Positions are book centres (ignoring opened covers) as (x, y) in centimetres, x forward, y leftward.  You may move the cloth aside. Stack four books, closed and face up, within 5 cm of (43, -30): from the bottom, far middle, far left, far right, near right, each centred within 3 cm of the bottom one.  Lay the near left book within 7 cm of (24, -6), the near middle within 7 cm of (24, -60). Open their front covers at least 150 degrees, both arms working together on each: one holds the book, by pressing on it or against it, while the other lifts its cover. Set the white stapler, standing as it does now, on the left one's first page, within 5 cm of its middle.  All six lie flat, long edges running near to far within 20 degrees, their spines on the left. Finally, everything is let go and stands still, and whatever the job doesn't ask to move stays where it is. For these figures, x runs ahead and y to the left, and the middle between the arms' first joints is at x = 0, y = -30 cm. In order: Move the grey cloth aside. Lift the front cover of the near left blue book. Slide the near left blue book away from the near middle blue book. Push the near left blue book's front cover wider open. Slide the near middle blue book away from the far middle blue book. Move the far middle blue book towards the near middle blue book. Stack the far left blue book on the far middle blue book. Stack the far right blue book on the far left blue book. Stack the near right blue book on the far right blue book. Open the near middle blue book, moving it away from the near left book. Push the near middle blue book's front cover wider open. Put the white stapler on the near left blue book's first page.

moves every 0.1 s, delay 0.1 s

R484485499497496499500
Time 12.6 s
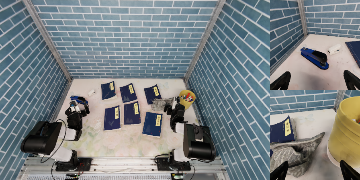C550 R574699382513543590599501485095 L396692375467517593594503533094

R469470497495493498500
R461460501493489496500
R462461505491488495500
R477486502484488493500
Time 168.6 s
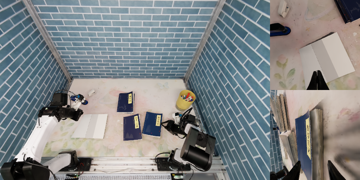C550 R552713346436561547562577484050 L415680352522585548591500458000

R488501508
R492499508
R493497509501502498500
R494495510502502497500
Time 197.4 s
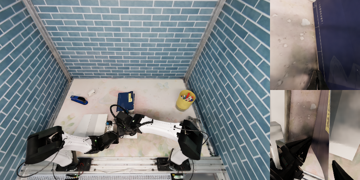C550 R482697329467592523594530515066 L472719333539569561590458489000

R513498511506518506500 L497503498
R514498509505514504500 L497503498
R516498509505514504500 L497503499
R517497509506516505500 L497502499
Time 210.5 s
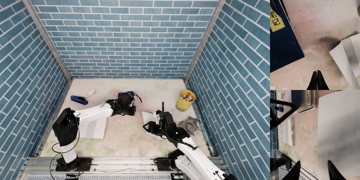C550 R519692333438568539574567501050 L499694365544582537588470463000

R501498500 L459465510512511513500
R504496498 L461465509512510512500
R508491493 L465468508511509511500
R511490491 L471472506510508510500
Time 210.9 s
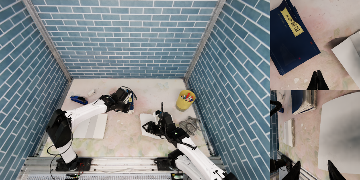C550 R519692333439568540574567500050 L489688368538583540586483453000

R511487489 L475476505509507508500
R508487489501497500500 L478478504508505507500
R506491488500496500500 L480478504507504505500
R504494489499495500500 L483478504507503504500
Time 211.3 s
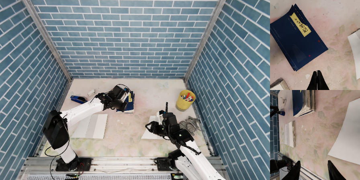C550 R523688332440567543574567499050 L483685369534585541584491447000

R503494490500495500500 L484478504507503503500
R502494490500495500500 L485478504507502502500
R501493490501495500500 L485478504507502502500
R501492492501495500500 L486478504507502502500
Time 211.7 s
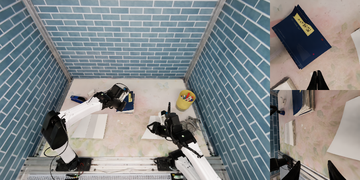C550 R526687330440568542575567498050 L481684370533585541583495444000

R500494494501496501500 L488479504506501501500
R498496495501496501500 L490480503506501500500
R497498495501496501500 L492481503505500500500
R496498496502496501500 L492482502505500499500
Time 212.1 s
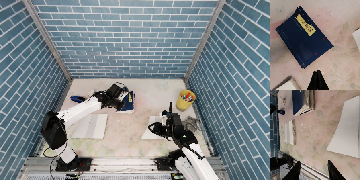C550 R527686329441569542575566498050 L479683370532585542582498443000

R496497497502496501500 L493482502505499499500
R496497497502496501500 L493483502505499499500
R497498498501497501500 L493485502504499499500
R498499499 L495492502
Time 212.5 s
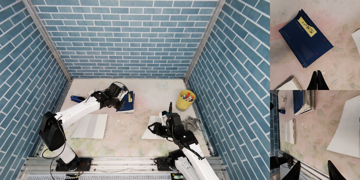C550 R526685329440568541575567499050 L478680371533583544582498443000

R498499499 L497499501
L500503500
L501503499
L501503499
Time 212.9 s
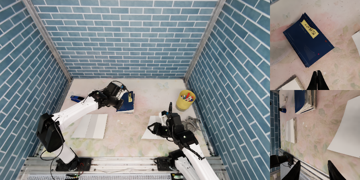C550 R526685328439568541574567501050 L477678371533582546582499443000

L501503499
L501503499
L501503499
L501503499
L501503499
L500502500
R513498510501501494500 L488504507498494501540
R525495519502501488500 L475505515497488501540
R527495521502501487500 L471505517497486500540
R530497521502499484500 L466506521496482500540
R533500519501497482500 L466507521495481500540
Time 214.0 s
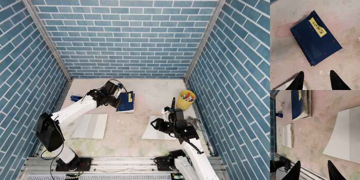C550 R532682334446571544579561499050 L471678375528583548587499451055

R531500517501498483500 L470507519495483500521
R534500519501498481500 L469506521495482500505
R535501518501498480500 L467505521495481500500
R532499516501498482500 L470504519496482499500
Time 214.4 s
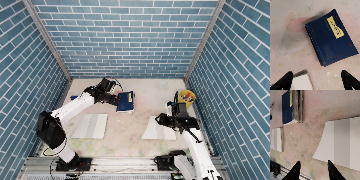C550 R540681342457578545588548500050 L461680381520585548594497466085

R536499519501500481500 L467506520496481500500
R537500519500500480500 L466507520495480500500
R534500517500500482500 L470506519496482500500
R536499519500500481500 L467506520496481500500
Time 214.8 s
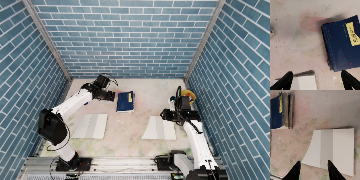C550 R550679349470583547594533501050 L451681387511587548599496484085

R538498520500500480500 L465506520495480500500
R536498519500501482500 L469506518495482500500
R538498520500501481500 L466507519495481500500
R539498521500501480500 L464509517494480500500
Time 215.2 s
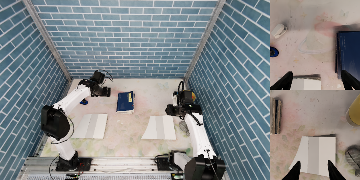C550 R559677356484586548598517501050 L441681394503588547600496501085

R536497521501501482500 L468508516495482500500
R526499514501501487500 L465508517495481500500
R517500506500501492500 L463509517494480501500
R511501502500501495500 L468508515494482501500
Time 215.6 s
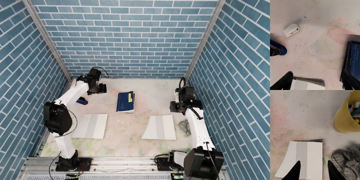C550 R567676361496587549600504501050 L431682400496590543598495519085

R509501502500501497500 L466513516494481501500
R507502501 L465518515493479501500
R507502501 L471517513494482500500
R505502501 L471523514494484501500
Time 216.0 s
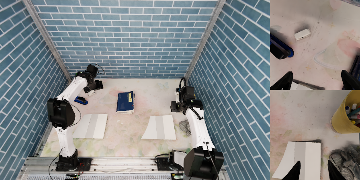C550 R568676362498587550600502501050 L422684407489591539593496536085

R503502501 L472527514494486501500
R502501500 L473528517495487501500
R501500500 L478524512496489501500
L481522509496491501500
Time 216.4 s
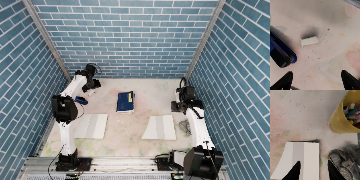C550 R569676362499587549600501501050 L414691413484593534588497548085

L485519508497492501500
L486518510497492501500
L486519507497493501500
L486518505496493501500
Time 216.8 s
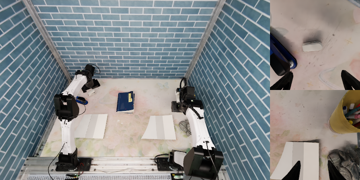C550 R569676362499587549600501500050 L411695416482593532585498553085

L488516502497494501500
L489514504497494501500
L489514503497495501500
L489515504497495501500
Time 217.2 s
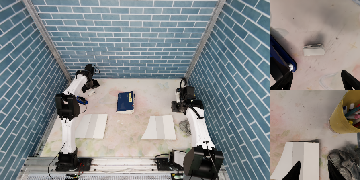C550 R569676362499587549600501500050 L409698418481593531583498556085

L489516501497495501500
L491513499497496501500
L493510499497496501500
L494509499497497501500
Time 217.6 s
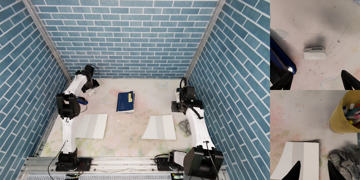C550 R569676362499587549600501500050 L408699419481593530582498557085

L494509498497497501500
L494510497497497501500
L494510497497497501500
L494510497497498501500
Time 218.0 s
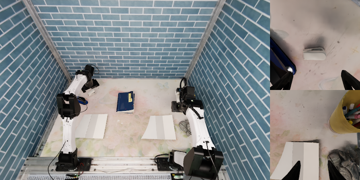C550 R569676362499587549600501500050 L407700420481594530581499558085

L496507498
L498502499
hold
L501497501
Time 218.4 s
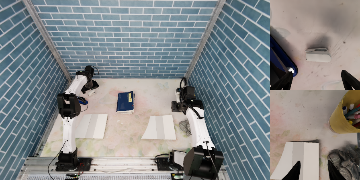C550 R569676362499587549600501500050 L406703419479594526580501559085

L501497501
L501498501
hold
hold
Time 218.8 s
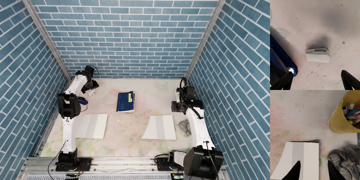C550 R569676362499587549600501500050 L406702419479594527580501559085

hold
L499511502500499500500
L497522505500498500500
L497522505
L496530504499497500500
L495533502499497500500
L495529502
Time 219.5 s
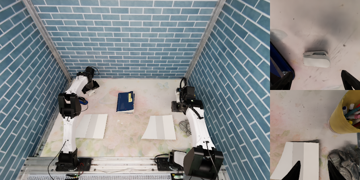C550 R569676362499587549600501500050 L406706421479594528580500561085

L495527502
L495523504
L496521503
L496518501
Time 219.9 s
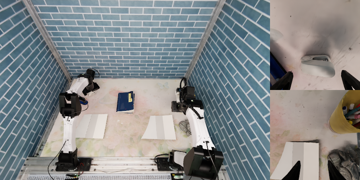C550 R569676362499587549600501500050 L405712421479594528579500562085

L497518500
L497518499
L496520499
L496522498
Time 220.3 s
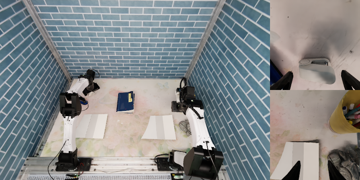C550 R569676362499587549600501500050 L405714422479593529579499562085

L496520498
L497517498
L497513498
L498511497
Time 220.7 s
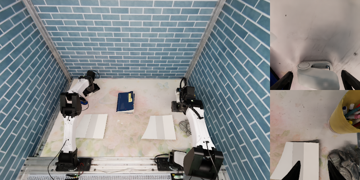C550 R569676362499587549600501500050 L404716423479594528578499562085

L497511497
L498511496
L498510497
L499507498
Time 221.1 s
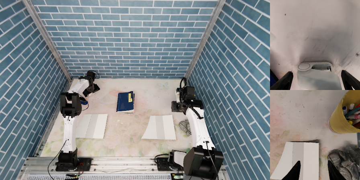C550 R569676362499587549600501500050 L404717422479594528578499562085

L499504500
L500500500
hold
L500499499500500500472
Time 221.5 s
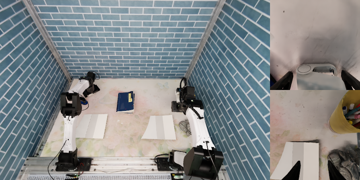C550 R569676362499587549600501500050 L404719422478594527578500562085

L500499499500500500472
L500498500500500500485
L500498500500500500493
L500498500500500500493
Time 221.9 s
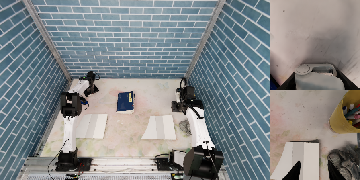C550 R569676362499587549600501500050 L404719422478594527578500562065

L500498500500500500493
hold
hold
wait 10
L500499501
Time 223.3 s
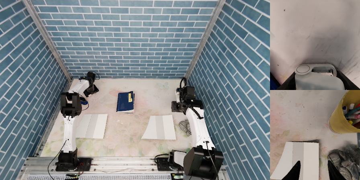C550 R569676362499587549600501500050 L404719421478594526578501562065

L500499502
L502476498
L504453493
L506435487
L508424482
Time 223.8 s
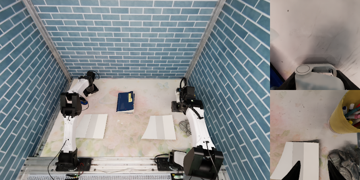C550 R569676362499587549600501500050 L404716420478595524578502562065

L512431471
L514444463503500500490
L516464463
L518483462
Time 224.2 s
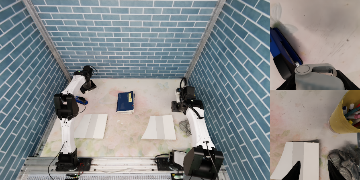C550 R569676362499587549600501500050 L405698413478594526578501562065

L517494462
L517498458
L513491474505499500490
L514486478508498499490
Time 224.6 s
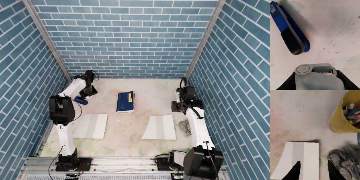C550 R569676362499587549600501500050 L410699398478596520579505561065

L514487476508498499490
L515493464506498500490
L514492473505499500490
L514492474506499500490
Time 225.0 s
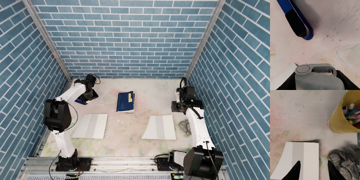C550 R569676362499587549600501500050 L414698388478595522579504562065

L514493472506498500490
L515497461505498500490
L512495471504499500490
L512494472505499499490
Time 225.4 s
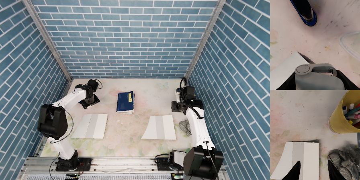C550 R569676362499587549600501500050 L419698377478595523579504561065

L512496470505498499490
L513499459503498500490
L512497469503498500490
L512498469503498500490
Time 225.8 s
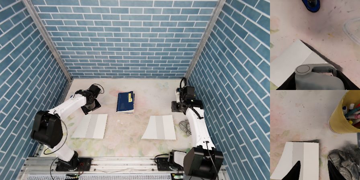C550 R569676362499587549600501500050 L423697367478595524579502561065

L510501465503497500490
L511504455502497501490
L508501467502498500490
L507509472502497500490
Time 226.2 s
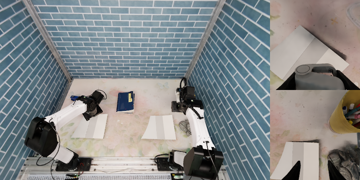C550 R569676362499587549600501500050 L427698358478594525579502561065

L504518473501497500490
L502518476501497501490
L504519482
L503517492504498499490
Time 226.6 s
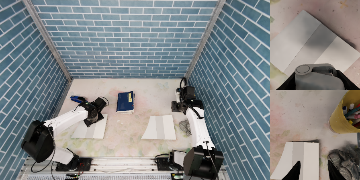C550 R569676362499587549600501500050 L429703349477595523579504561065

L502519492504498499490
L502517493503499499490
L502514496503499499490
L502512498503499500490
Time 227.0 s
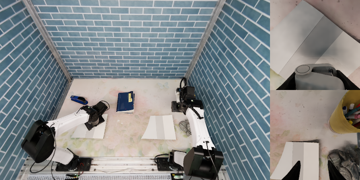C550 R569676362499587549600501500050 L430708346478594524578503562065

L501512497
L500512496
L498513495
L498514496
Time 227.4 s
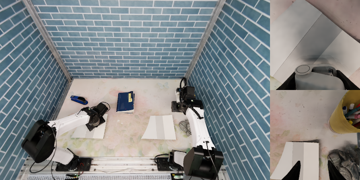C550 R569676362499587549600501500050 L431711347479594526578500563065

L498515496
L498513496
L498509495
L498506496
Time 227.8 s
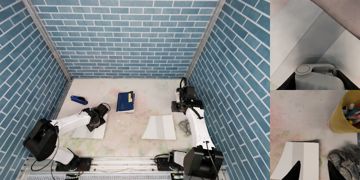C550 R569676362499587549600501500050 L431713347479594526578500563065

L497505495
L497505495
L497506494
L497505495
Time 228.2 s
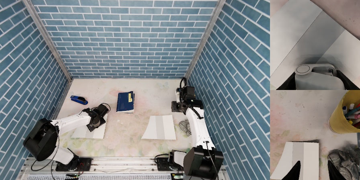C550 R569676362499587549600501500050 L431714347478594527578500563065

L498503497
hold
hold
hold
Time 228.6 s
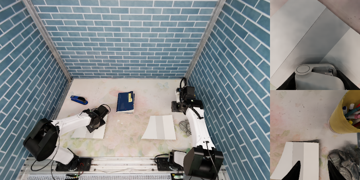C550 R569676362499587549600501500050 L430715346477594526578501563065

L500500500500500500521
L500500499500500500521
L500500499500500500515
hold
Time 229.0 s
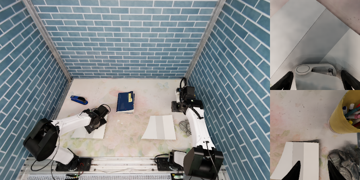C550 R569676362499587549600501500050 L430715346477594527578501563084

hold
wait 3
L504485496
L507471492
L506458491
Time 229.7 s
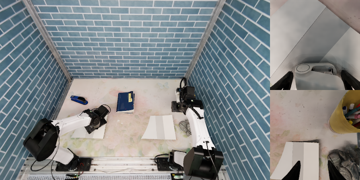C550 R569676362499587549600501500050 L431714345477594526578502563084

L504450494
L492453496502507500500
L482458496502515502500
L474461498503522504500
